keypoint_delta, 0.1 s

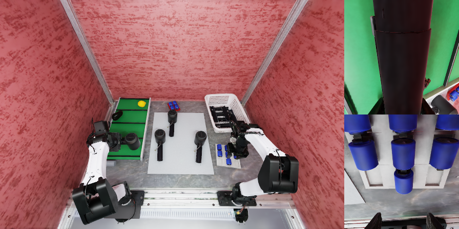R 370 798 321, -3 99 -17, 99 0 -14, 45. L -311 753 394, 3 88 47, 1 -47 88, 35. Camera 893, 1 78 63, 100 -1 0

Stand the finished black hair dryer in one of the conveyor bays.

R500500500505500499496500500 L500497502498516471498483533
